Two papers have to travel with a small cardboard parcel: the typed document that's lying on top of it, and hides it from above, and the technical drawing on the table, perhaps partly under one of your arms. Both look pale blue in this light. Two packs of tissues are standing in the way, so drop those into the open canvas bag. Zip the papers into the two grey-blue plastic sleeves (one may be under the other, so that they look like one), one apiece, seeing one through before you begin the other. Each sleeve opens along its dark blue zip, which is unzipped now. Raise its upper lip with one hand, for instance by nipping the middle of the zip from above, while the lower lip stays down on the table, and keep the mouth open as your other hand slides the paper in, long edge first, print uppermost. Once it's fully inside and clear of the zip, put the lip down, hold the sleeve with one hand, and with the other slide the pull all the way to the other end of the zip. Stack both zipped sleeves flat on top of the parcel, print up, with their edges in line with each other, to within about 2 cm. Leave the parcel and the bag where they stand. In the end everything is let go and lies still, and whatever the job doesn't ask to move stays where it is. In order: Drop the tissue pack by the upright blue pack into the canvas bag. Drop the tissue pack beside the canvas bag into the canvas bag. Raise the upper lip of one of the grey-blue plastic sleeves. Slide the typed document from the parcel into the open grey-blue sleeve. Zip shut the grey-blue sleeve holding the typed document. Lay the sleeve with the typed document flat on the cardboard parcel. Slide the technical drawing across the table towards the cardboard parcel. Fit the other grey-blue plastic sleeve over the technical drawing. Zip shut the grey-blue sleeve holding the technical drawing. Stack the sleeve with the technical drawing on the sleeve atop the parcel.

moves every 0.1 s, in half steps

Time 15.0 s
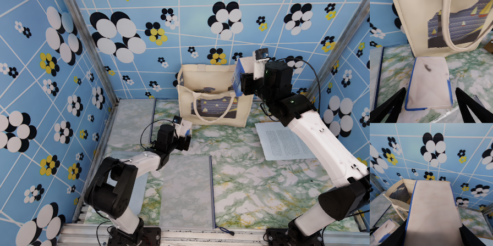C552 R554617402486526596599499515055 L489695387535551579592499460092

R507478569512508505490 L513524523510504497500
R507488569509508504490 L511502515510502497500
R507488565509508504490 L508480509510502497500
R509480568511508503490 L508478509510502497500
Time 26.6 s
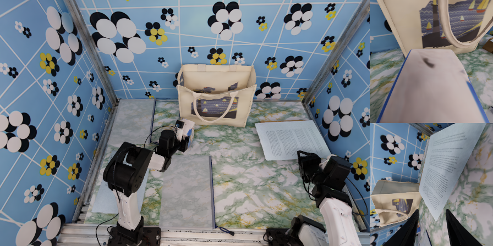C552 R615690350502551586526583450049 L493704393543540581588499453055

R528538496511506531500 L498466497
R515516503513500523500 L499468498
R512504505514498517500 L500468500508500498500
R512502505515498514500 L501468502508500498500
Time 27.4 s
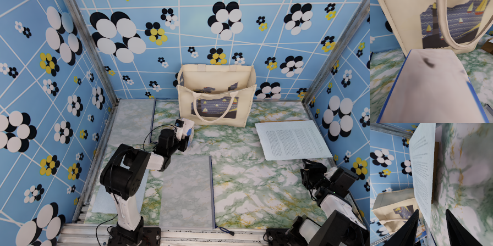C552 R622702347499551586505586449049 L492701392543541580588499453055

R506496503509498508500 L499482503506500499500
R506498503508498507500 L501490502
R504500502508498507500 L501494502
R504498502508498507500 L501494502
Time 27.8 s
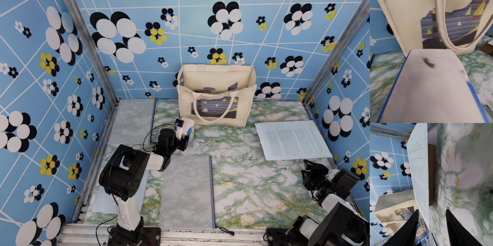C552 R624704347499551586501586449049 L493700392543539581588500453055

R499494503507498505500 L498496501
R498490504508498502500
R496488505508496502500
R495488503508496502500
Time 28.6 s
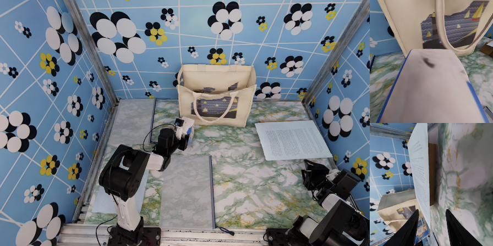C552 R624703347497549587500587451049 L493699392544538581588500453056

R498496501
hold
hold
hold
hold
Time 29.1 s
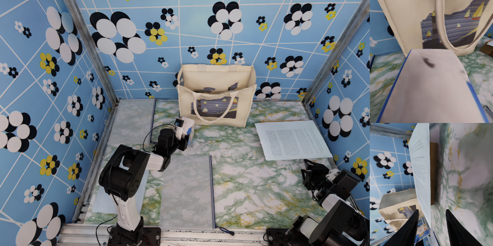C552 R624703347497548588500588452049 L493699392544539581588500453056

hold
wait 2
L501486497
L501470497
L499444494502498499500
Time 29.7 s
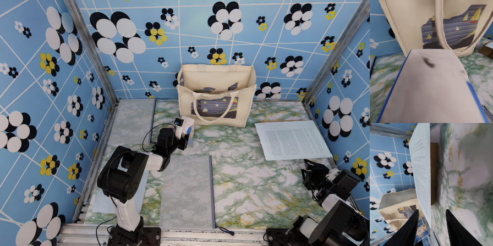C552 R624703347497548588500588452049 L492696392544537582588500453056

L498428492502496499500
L499410489502496499500
L500396488501494497500
L501384490501494497500
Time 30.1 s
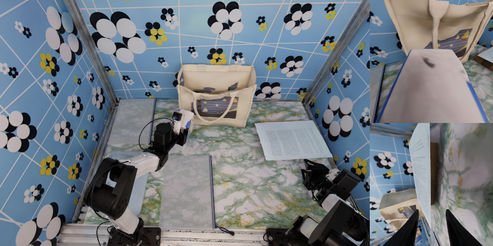C552 R624703347497548588500588452049 L492679390543532584589502454056

L501382493499492498500
L503388494498492497500
L505396497496490498500
L510400501496490498500
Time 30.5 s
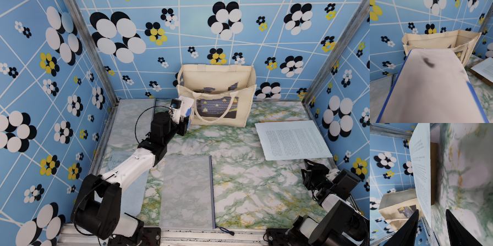C552 R624703347497548588500588452049 L493660389542525587590502456056

L513398506496488498500
L515392510498488497500
L516390512500488496500
L516390516500486496500
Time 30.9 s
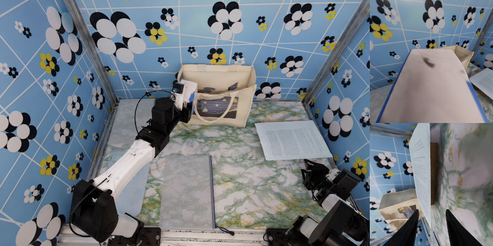C552 R624703347497548588500588452049 L496636390539519590592502460056

L517396522500486496500
L524422551498486497500
L530450577496486498500
L532494597493488499500
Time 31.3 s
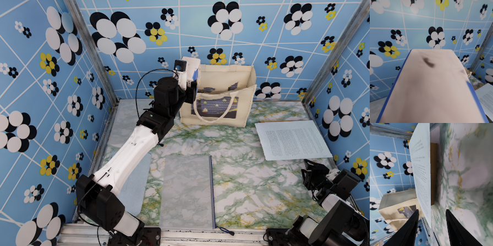C552 R624703347497548588500588452049 L500616397534510593594501465056

L531522600492490502500
L526530591494492501500
L525524589496494500500
L523514593499494498500
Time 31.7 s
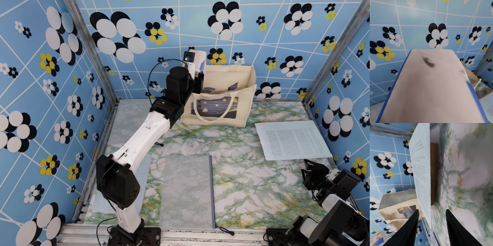C552 R624703347497548588500588452049 L506619410532511594595502467056

L517510591501494497500
L517518594501494497500
L519526595499494498500
L515526574
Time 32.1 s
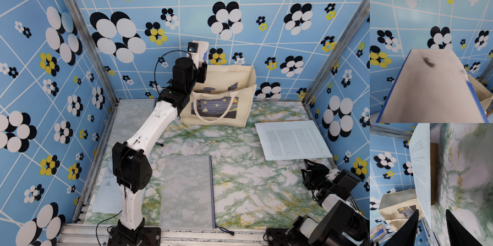C552 R624703347497548588500588452049 L510618423530507595595501470056

L514536570496496500500
L512542569495494498500
L511566565487496501500
L507600553475496505500
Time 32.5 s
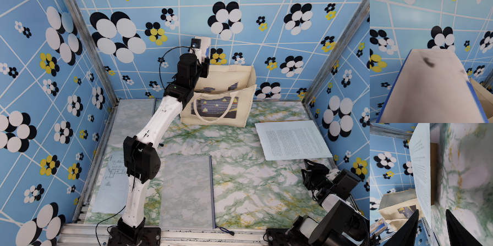C552 R624703347497548588500588452049 L512620432529506595596501471056

L502598536473496506500
L501596530473498506500
L500588525475498505500
L499584523477498504500
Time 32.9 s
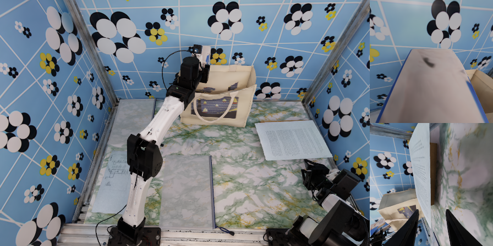C552 R624703347497548588500588452049 L513631434528517594596501471056

L500570521480498502500
L500568521480498502500
L499564519482498501500
L499562519485498502500
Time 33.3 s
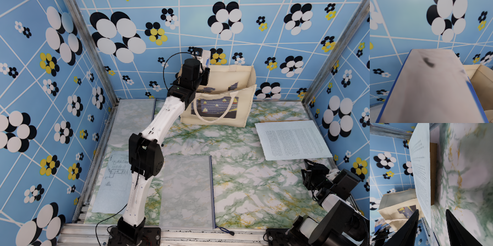C552 R624703347497548588500588452049 L513636435527523593596501472056

L498560517485498502500
L499562519485498502500
L499564519485498502500
L499564519485498502500
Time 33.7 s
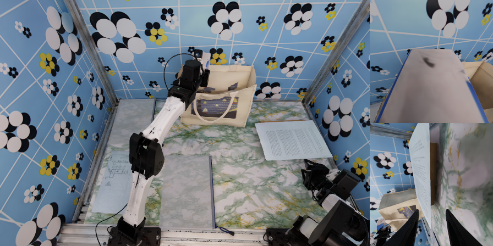C552 R624703347497548588500588452049 L513640435527526593596502472056

L499560519485498502500
L500552516487498501500
L500546516488498500500
L499538514490498499500
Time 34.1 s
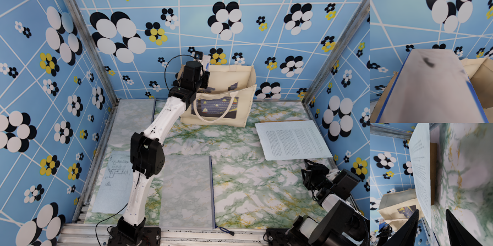C552 R624703347497548588500588452049 L513642436527529592596502472056

L499534514492498498500
L499532514492498498500
L499532514492498498524
L499532510493500499524
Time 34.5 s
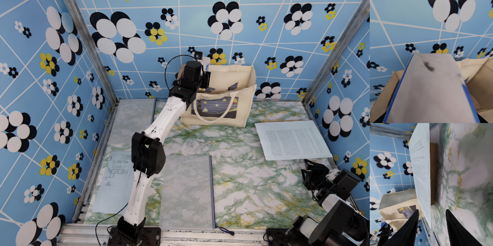C552 R624703347497548588500588452049 L513643437526529592596501472064

L498526505494500501515
L501518502
L503516501
L503512501
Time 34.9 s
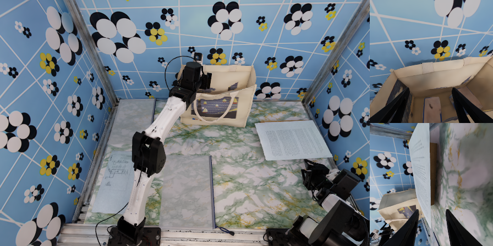C552 R624703347497548588500588452049 L512647437526532591596500473079

L502504499
L501496497
L501492497
L500492500
L500492500
L500492500
L500494500
L502494499
L500494500
L500494500
L500494500
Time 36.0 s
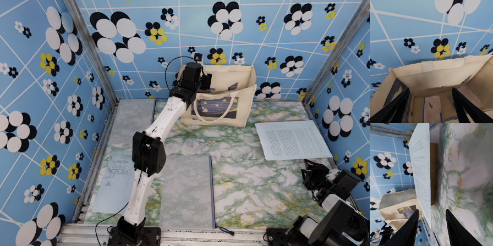C552 R624703347497548588500588452049 L513647437526532591596500473079

L500496500
L499496498
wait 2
L493486472
L485476444
L478462421
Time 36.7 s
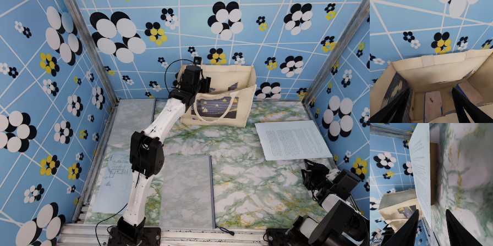C552 R624703347497548588500588452049 L511651434525537590596501472079

L481438435507500496500
L483422434512500493500
L485434428510500494500
L479456415
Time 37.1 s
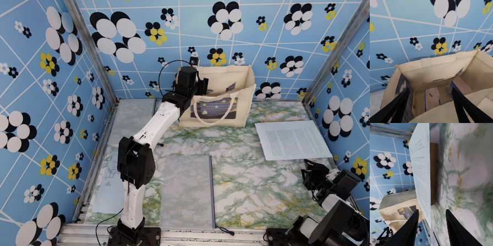C552 R624703347497548588500588452049 L508643425527533590596500472079

L487464436
L489468432501496497500
L490482425499494498500
L489500407493494499500
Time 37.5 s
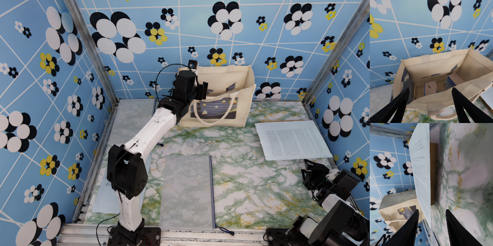C552 R624703347497548588500588452049 L507639414527533590596500471079

L490498430495494498500
L493508435491492500490
L497530435485490502490
L499558422475488505494
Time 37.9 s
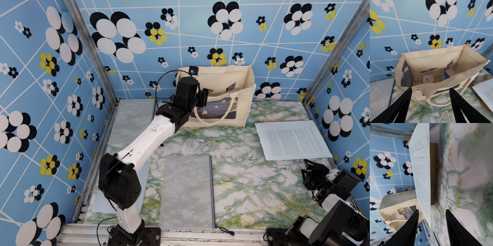C552 R624703347497548588500588452049 L508640403526537589596499472069

L500550436480490505500
L496548436480488505492
L492550433480486505492
L492558422477486504495
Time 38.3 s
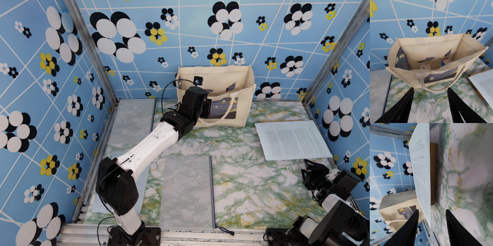C552 R624703347497548588500588452049 L511647393524545586597498474062

L491546436481488504500
L493548435481488504492
L492550433480486505492
L492562422476486507500
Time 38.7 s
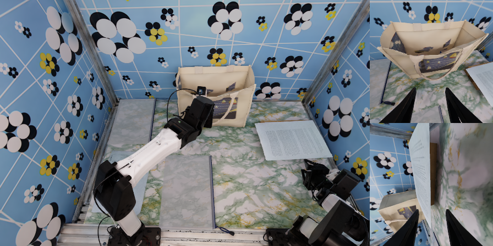C552 R624703347497548588500588452049 L513654384522553582597496477054

L490548434481488506500
L488550433481488506492
L487552432481486506492
L487560420479486507500
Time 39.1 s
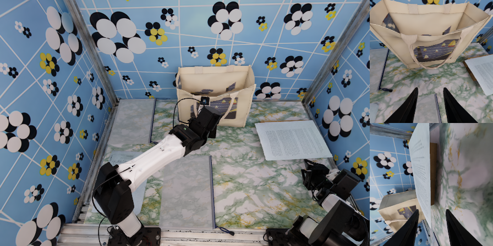C552 R624703347497548588500588452049 L516661374519560577598495479046

L488548433482488508500
L486550434482486508493
L483552434482484508493
L484562424478484510500
